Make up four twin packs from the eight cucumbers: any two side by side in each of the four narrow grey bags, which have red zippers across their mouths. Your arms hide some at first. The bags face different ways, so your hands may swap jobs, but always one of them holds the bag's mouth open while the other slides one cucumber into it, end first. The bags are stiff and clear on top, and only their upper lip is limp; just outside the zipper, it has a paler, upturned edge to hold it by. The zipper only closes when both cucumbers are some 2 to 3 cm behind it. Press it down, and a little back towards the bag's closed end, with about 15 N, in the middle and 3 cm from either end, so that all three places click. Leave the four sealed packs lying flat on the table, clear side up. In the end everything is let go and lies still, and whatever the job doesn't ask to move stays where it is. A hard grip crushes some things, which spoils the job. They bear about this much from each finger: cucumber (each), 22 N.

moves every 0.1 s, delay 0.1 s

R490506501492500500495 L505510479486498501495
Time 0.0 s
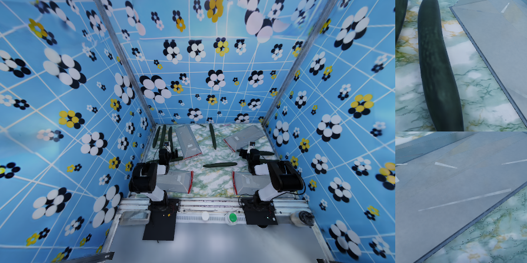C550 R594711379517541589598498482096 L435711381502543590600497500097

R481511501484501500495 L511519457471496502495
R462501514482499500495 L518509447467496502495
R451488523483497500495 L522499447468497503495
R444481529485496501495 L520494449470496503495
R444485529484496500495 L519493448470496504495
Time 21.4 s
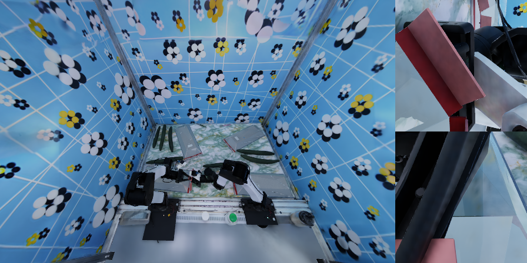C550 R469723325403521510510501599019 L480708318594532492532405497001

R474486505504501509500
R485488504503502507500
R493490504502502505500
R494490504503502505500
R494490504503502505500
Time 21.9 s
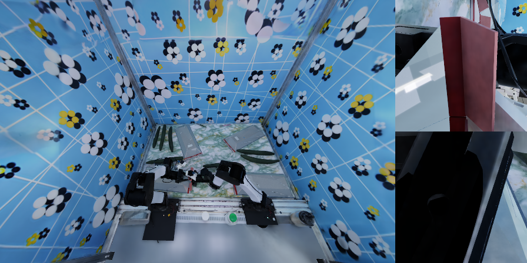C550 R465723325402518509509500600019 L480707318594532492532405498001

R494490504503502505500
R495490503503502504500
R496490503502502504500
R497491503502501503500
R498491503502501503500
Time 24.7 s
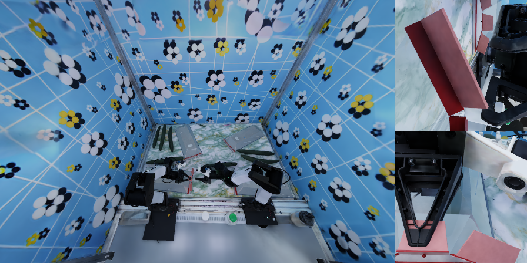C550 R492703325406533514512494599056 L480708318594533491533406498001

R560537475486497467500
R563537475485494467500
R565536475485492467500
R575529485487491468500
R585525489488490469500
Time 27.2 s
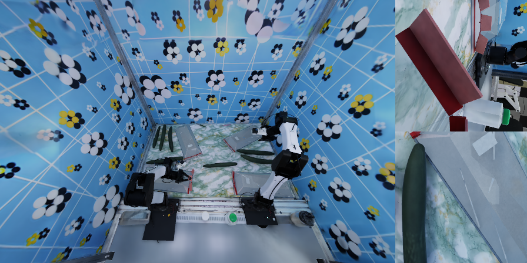C550 R605675382472590532510469595056 L480707318594533492533406498001

R489523463479499508500
R489519466481499508500
R490511471484500506500
R491503477488500505500
R492500481491500504500
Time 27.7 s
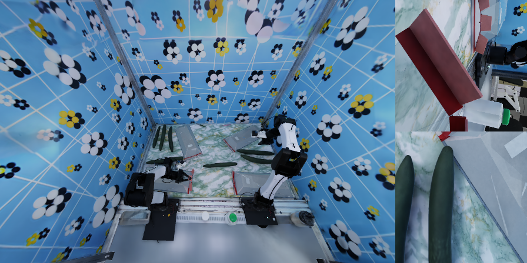C550 R604681376468593520510483598056 L480707318594533492533405498001

R494499486494500503500
R495499491496500502500
R497499495
R498499498
hold
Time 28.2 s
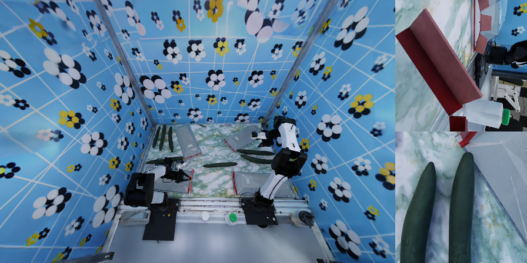C550 R603681373466593515510488599056 L480707318594533492533405498001

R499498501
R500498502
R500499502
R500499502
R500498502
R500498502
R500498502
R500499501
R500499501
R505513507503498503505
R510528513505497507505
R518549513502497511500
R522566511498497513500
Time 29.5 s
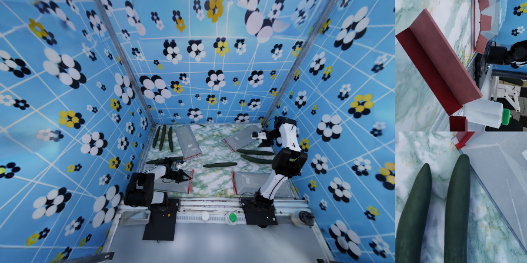C550 R605685375461590517510486598060 L480707318594533492533405498001

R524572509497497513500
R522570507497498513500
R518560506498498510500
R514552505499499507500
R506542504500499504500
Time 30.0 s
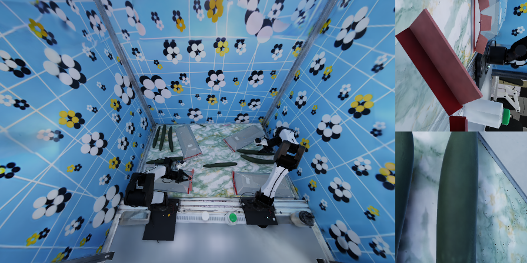C550 R615713378447584511512495599060 L480707318594533492533405498001

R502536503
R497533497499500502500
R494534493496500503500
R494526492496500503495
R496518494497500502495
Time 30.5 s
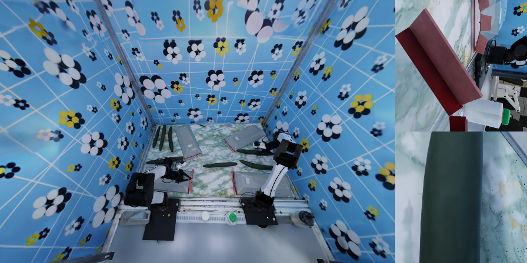C550 R615723378446584510512496599059 L480707318594533492533405498001

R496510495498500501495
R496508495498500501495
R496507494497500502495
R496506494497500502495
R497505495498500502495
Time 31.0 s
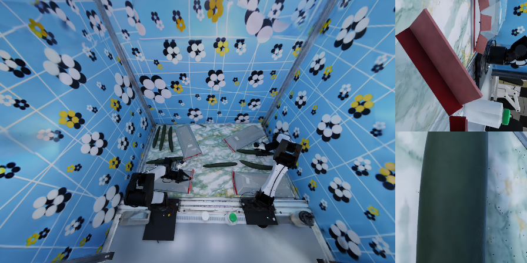C550 R615724378446584511512495599050 L480707318594533492533405498001

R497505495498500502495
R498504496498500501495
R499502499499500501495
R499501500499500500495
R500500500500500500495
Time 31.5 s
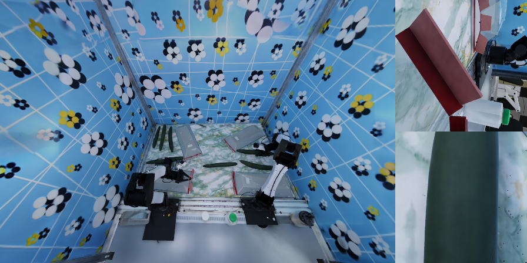C550 R614725377445583509512497599041 L480707318594533492533405498001

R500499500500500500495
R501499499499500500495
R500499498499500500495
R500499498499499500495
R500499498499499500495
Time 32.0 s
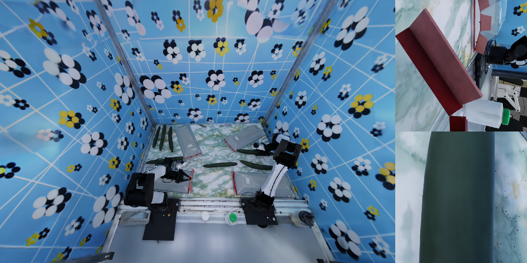C550 R614725378445583510512496599036 L480707318594533492533405498001

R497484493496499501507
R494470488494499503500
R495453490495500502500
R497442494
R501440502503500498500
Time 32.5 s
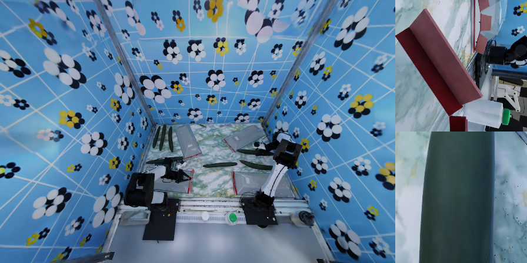C550 R613717375442581503512505599036 L480707318594533492533405498001

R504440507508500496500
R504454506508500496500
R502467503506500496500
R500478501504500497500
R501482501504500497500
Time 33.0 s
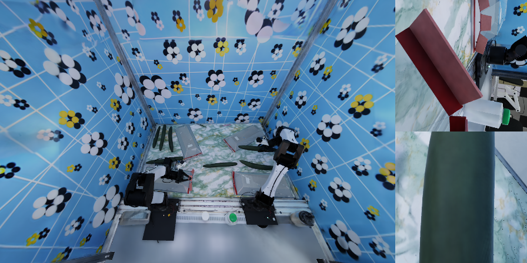C550 R613708376443582505512502599036 L480707318594533492533405498001

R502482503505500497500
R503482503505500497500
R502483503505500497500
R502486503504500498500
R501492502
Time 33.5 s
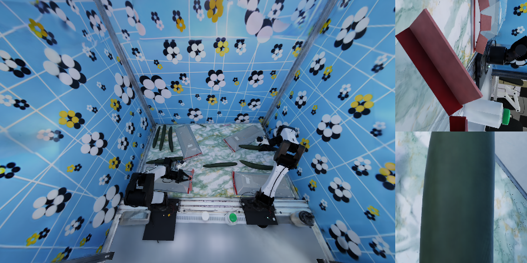C550 R614703377445583508512498599036 L480707318594533492533405498001

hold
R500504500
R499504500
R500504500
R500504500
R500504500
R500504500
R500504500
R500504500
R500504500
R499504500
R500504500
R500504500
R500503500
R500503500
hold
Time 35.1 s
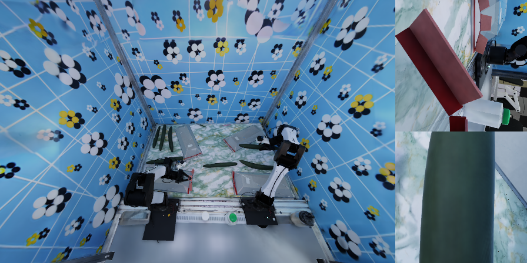C550 R614704377445583508512498599036 L480707318594533492533405498001

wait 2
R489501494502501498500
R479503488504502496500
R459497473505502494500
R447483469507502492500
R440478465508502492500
